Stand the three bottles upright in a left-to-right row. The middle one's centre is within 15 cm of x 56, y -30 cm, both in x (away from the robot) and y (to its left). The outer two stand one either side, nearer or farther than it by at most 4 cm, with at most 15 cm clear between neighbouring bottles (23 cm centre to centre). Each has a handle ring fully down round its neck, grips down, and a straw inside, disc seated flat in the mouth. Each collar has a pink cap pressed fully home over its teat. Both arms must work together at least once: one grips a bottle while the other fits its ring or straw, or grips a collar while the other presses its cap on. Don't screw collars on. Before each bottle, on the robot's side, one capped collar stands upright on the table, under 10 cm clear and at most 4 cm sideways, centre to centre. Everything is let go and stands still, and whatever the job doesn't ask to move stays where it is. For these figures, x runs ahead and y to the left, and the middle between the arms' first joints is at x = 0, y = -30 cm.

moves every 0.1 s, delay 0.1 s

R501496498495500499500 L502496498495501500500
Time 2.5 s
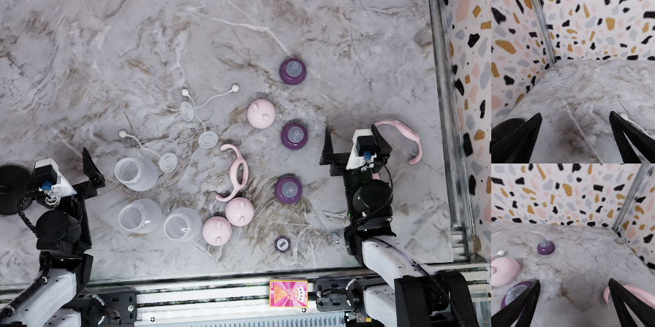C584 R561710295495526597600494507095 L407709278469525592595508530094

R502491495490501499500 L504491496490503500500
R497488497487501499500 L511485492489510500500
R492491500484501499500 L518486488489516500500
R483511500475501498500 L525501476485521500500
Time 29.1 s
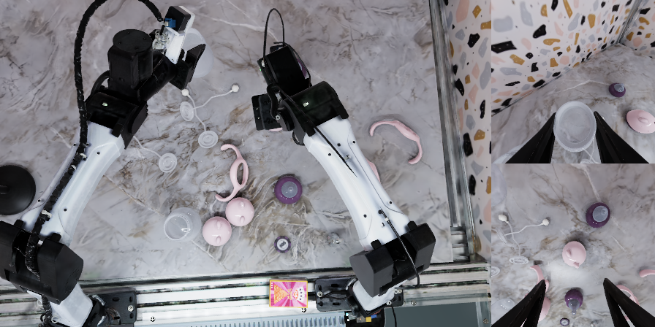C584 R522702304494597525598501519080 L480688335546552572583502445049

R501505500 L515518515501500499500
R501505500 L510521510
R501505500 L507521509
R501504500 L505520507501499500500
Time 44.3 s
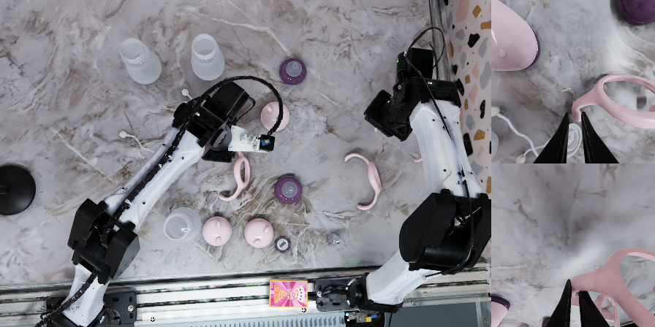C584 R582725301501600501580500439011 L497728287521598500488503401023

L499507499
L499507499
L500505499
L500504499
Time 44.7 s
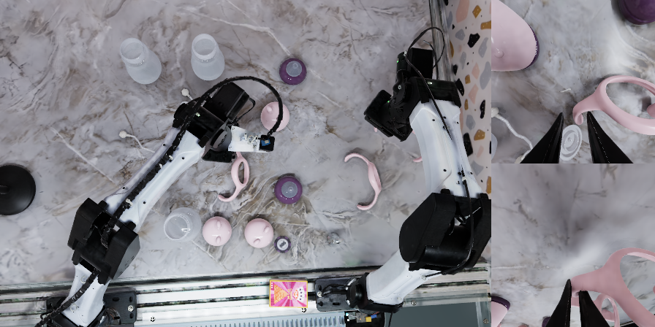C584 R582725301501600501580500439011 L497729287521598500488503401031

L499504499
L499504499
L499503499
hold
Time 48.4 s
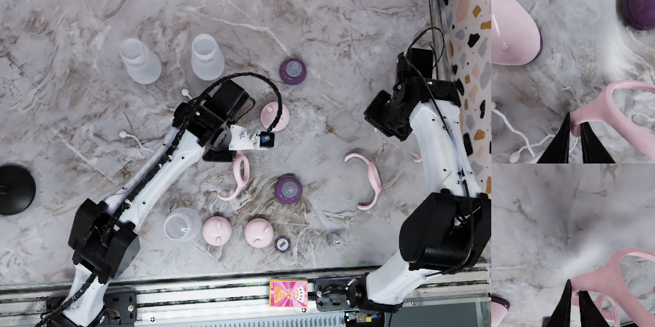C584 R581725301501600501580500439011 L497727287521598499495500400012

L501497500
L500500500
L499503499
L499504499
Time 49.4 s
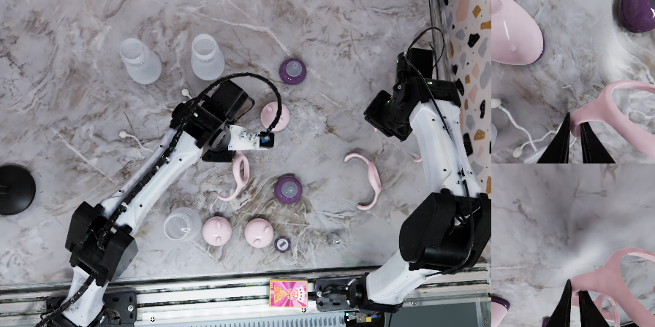C584 R581725301501600501580500439011 L497726287521598500495501400012

L492493506501499498490
L484486512503499496490
L483479518507495490490
L485473526512492485490
L484472526514490481490
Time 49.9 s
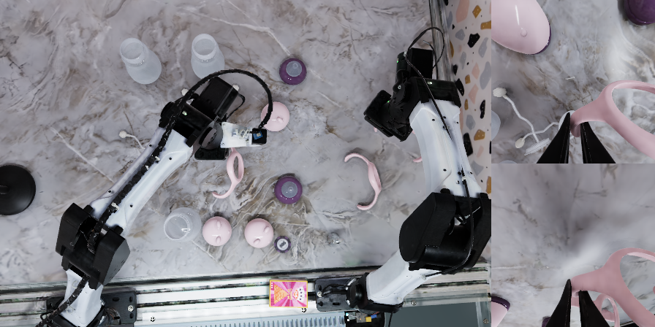C584 R581725301501600501580500439011 L491724289523597504499504400012

L484473526514489479490
L480476525513488478490
L476477528513487478490
L474477529513487478490
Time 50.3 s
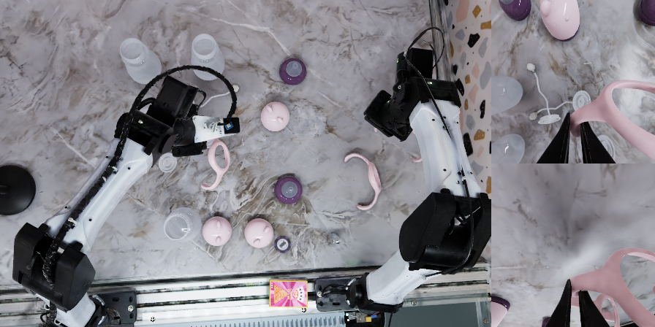C584 R581725301501600501580500439011 L482718294536591519513515402012

L474476529514487478490
L475475529514488478490
L475475529514488478490
L474475530515488478490
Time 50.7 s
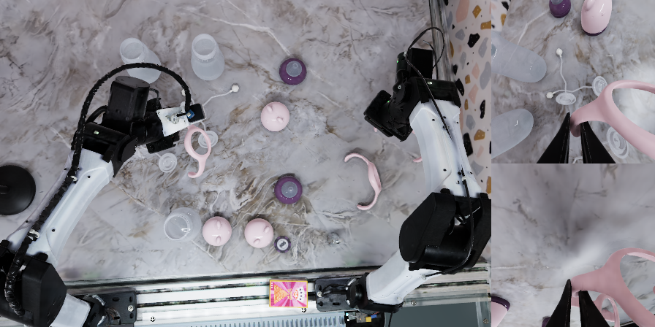C584 R581725301501600501580500439011 L469714300546582534532521408012

L473475530515488478490
L472474530515489478490
L472472531516489478490
L471471530517489479490
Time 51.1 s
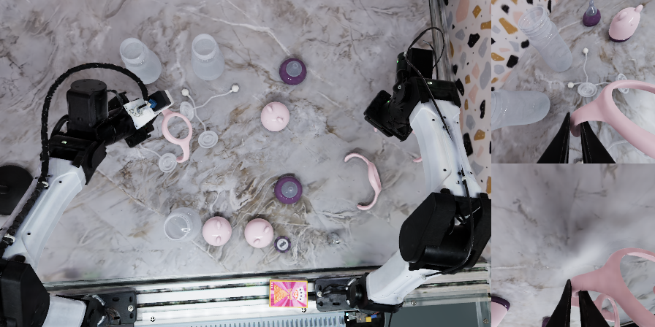C584 R581725301501600501580500439011 L457711306552569550550522416012

L470470529517489479490
L469469529517489479490
L468467530518488479490
L468469529518488480490
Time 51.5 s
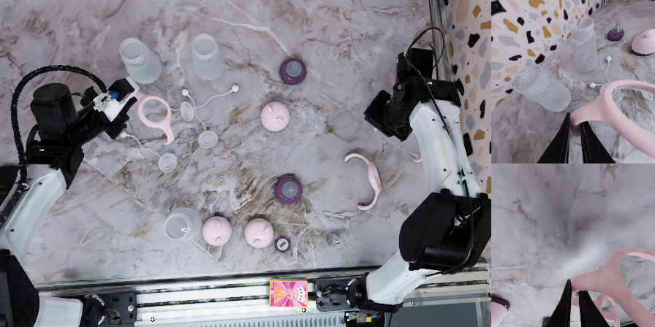C584 R581725301501600501580500439011 L445707313554553565567521428012

L467472528517488480490
L468478526515489481490
L469486524513489482490
L481494516509493487490
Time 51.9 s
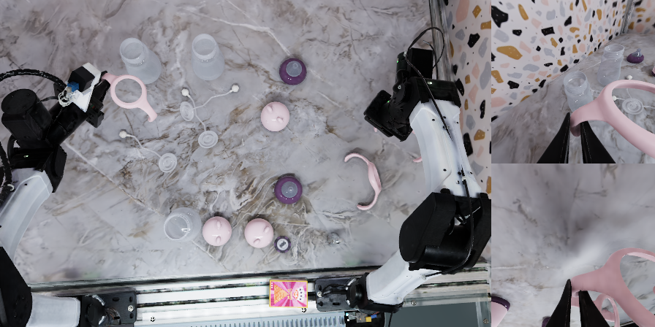C584 R581725301501600501580500439011 L433699320550534580580517443012

L485497513508495489490
L486497512507495490490
L483498513507494490490
L482502512506493491490
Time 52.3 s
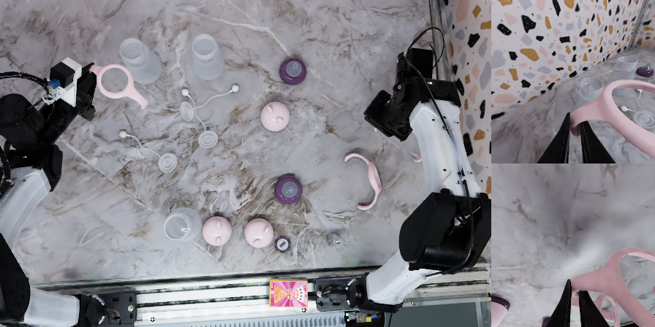C584 R581725301501600501580500439011 L428697324546524585586512450012

L487506509505494492490
L491509508504495494490
L494511506502497496490
L496513505501498498490
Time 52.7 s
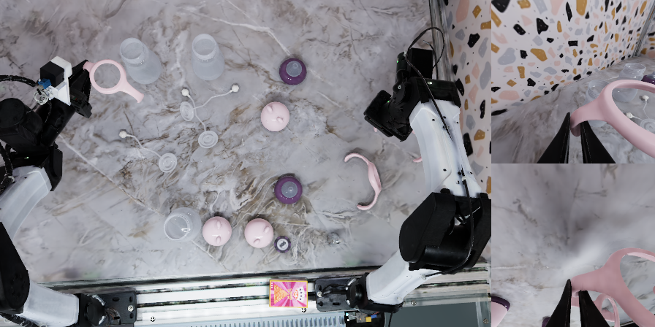C584 R581725301501600501580500439011 L425698325544518588589507454012

L497511504
L497513504
L498514504500498500490
L499516503
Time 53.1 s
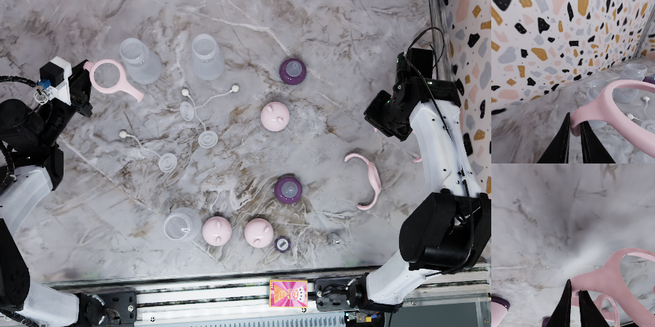C584 R581725301501600501580500439011 L425698325544517588589506455012

L500517503498499500490
L500515503
L499513504
L499513504
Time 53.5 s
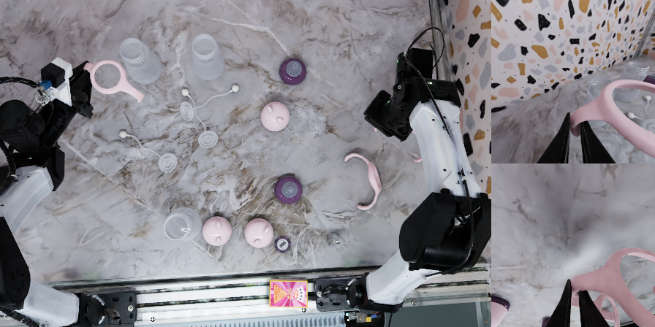C584 R581725301501600501580500439011 L425700325543518588589506455012

L498513504
L498513504
L498512504
L499509503
L499501503
L499495503503500500490
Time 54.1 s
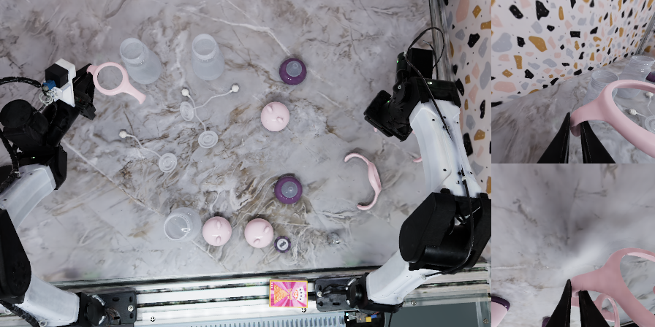C584 R581725301501600501580500439011 L425704326543521588590504456012

L500495502
L500496502
L501498501
hold
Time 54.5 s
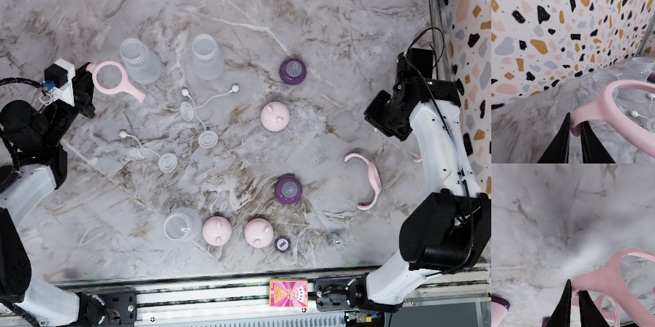C584 R581725301501600501580500439011 L425703326542519589590505456012

hold
hold
R495498509507495501490 L504496514501499500490
R490495519513489501490 L508492527502498500490
R481491521517485502490 L514493536
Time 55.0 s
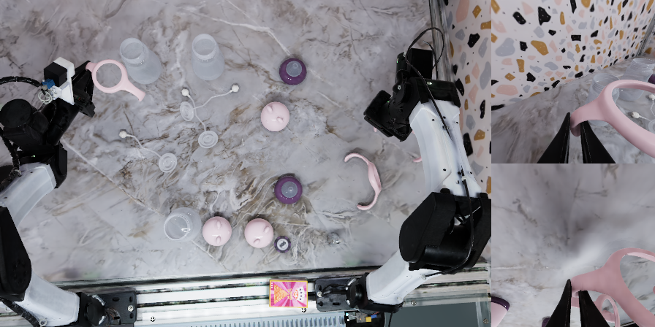C584 R581726301501600501580500440011 L425702328542517589590506456012

R475483524521482502490 L519498536
R466474525524479503490 L518504529497500499490
R462468526526478504490 L515508524497500499490
R460467526526477504490 L510512518497499499490
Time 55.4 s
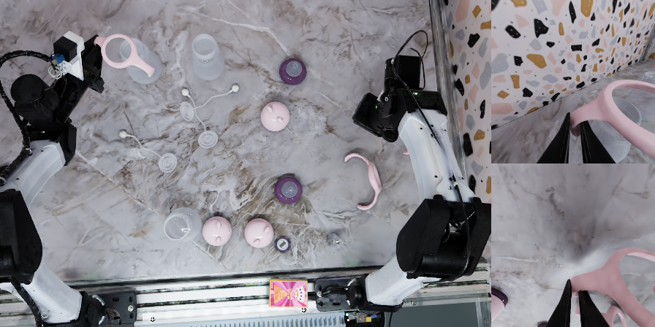C584 R574727304497599513588509454011 L430699340543513589589508456012

R458468524526477504490 L508514514
R457468522525477504490 L506519507497499500490
R456467521526477504490 L504522502497500500490
R455465521526477504490 L503522499497500500490
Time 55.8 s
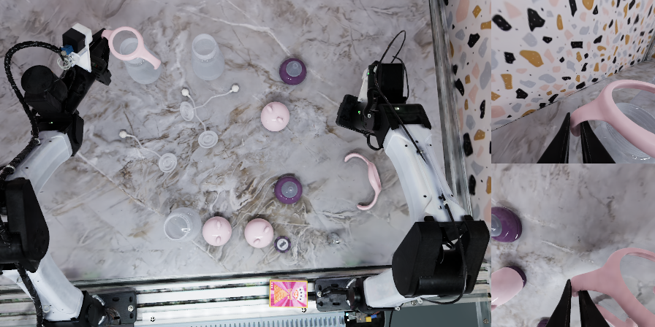C584 R561723306488595528595519476011 L433702344543514589590507456012

R455464520527477505490 L502520498
R454463519527477505490 L502516497498500500490
R453462518527477505490 L502514497
R452461518528477505490 L502514496
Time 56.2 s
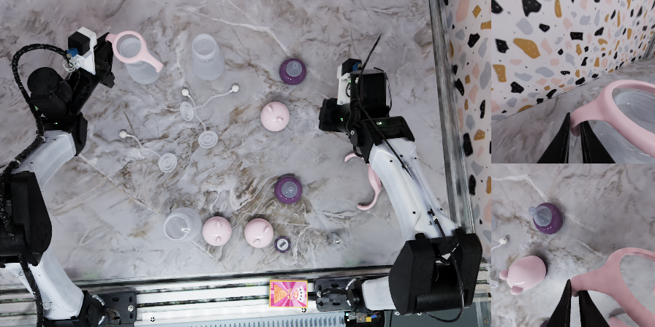C584 R548719308477589539597525501011 L433707344543515589590506456012

R452460518528477506490 L502515496
R452460517528477506490 L502516496
R452458516529477506490 L502517496
R450457515529476506490 L502518495497500500490
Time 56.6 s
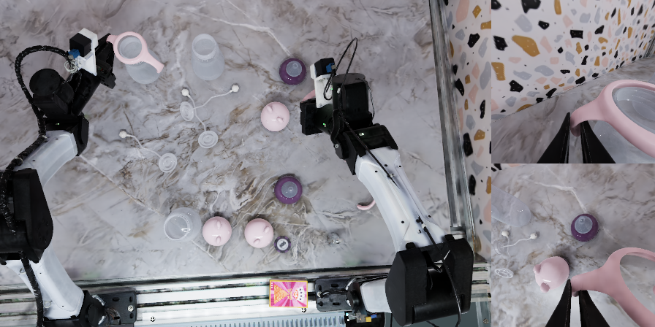C584 R535715309464581547593526525011 L433709344543515589590506456012

R450456514529476507490 L502518495496500500490
R450456514529476507490 L502515495497500500490
R450458513529476507490 L501512495
R450462511528476507490 L501511495
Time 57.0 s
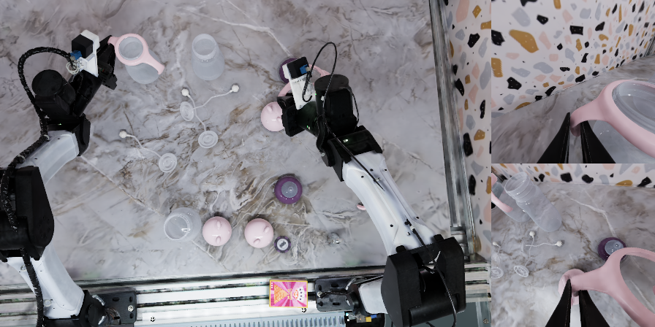C584 R522709311450569552584523549011 L433711344543515589590506456012

R450467510527476507490 L501511495
R452473510525476506490 L501511495497499500518
R453475510524477506490 L502512495497499500517
R457472511524479506490 L501510496497500500515
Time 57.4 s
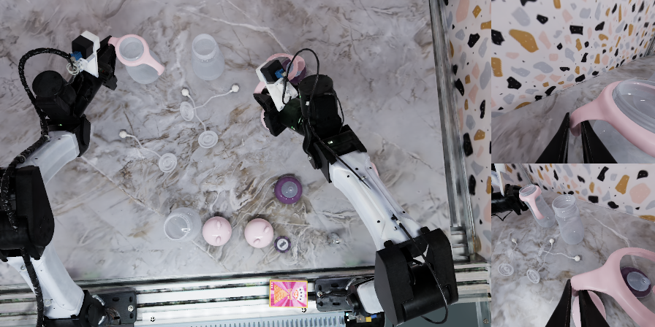C584 R509706312436558551570517569011 L433712344543516589590506456020

R459467512524480507490 L502506498
R464466512523482507490 L502503499
R468469511521484507490 L501502499
R473474509518486506490 L501502499
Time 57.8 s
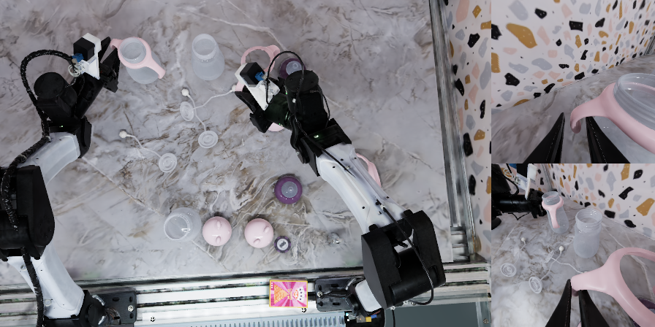C584 R499705313427550546557509582011 L433713343543517589590505456028

R476478507516488505490 L501502499
R480481506514490505490
R483483505513491505490
R487481505512493505490
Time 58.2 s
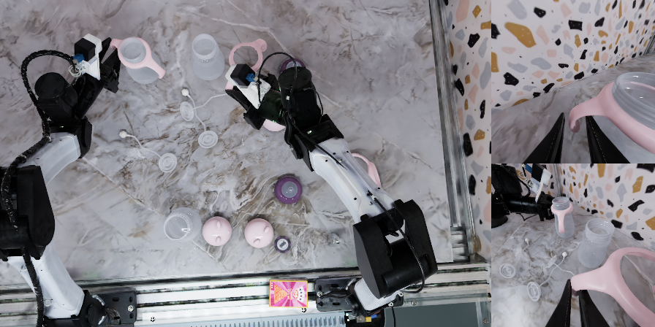C584 R495706314422546543550504587011 L433714343543517589590505456028

R489482504510495504490
R489483504509497504490
R489486503508497503490
R489489502507497503490
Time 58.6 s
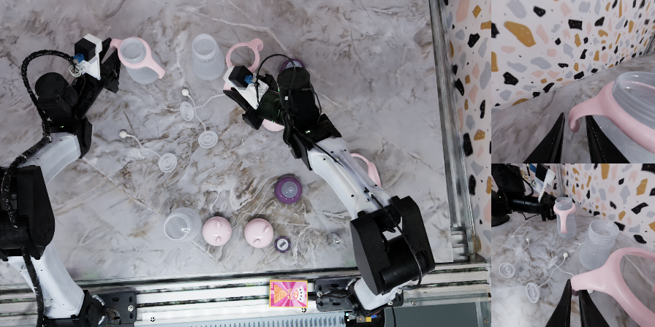C584 R494706314421545542548503588011 L433714343543517589589504456028

R491489503506497503490
R493488504506498503490
R493486504507498503490
R493485504507498503490
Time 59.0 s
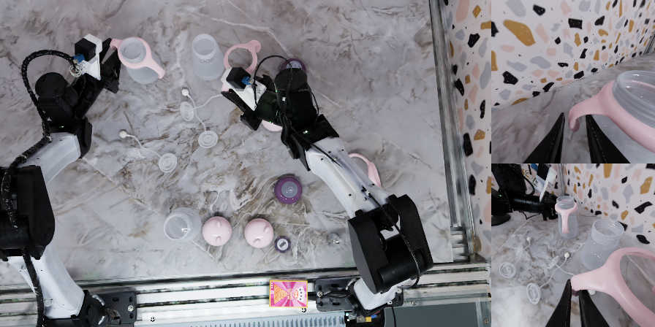C584 R493707313420545541547503588011 L433714343543518588589504456028

R493485504507498503490
R493485504507498503490
R494486504506498503490
R495488503505498502490
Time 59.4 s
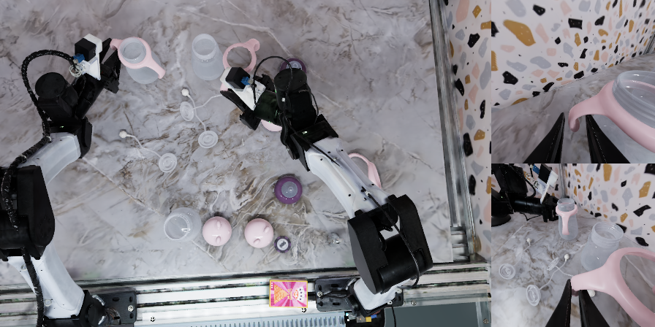C584 R492706313420543541547502588011 L433714343543518588589504456028

R497491503504499502490
R498495501
hold
hold
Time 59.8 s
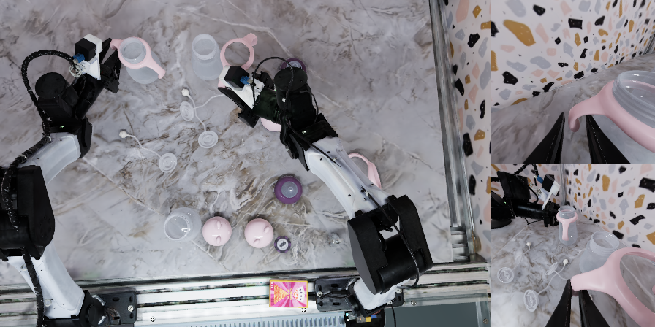C584 R491703314419540543546498589011 L433714343543518588589504456028

R501502499
R501502499
R501502499
R501502499
R501502499
R501502499
R501502499
R501502499
R492499505 L497487492503500501500
R484496511500501501490 L494476483505501501500
R478494515 L491464477508502501500
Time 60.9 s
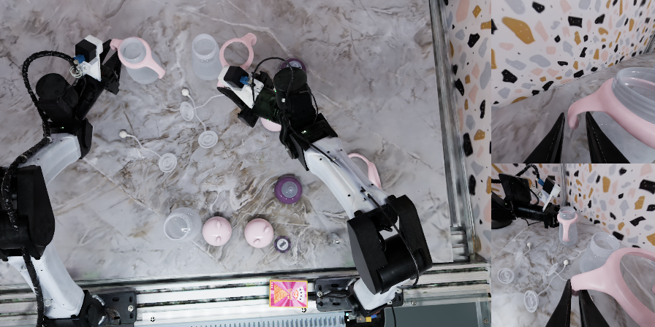C584 R490703315418539542545498589011 L433716341543520588590503456028

R472496517 L491455475511505502500
R469500518500503500490 L490454474512508502500
R471502518500503500490 L500469470509514502534
R474505516499503500490 L512485466506519502534
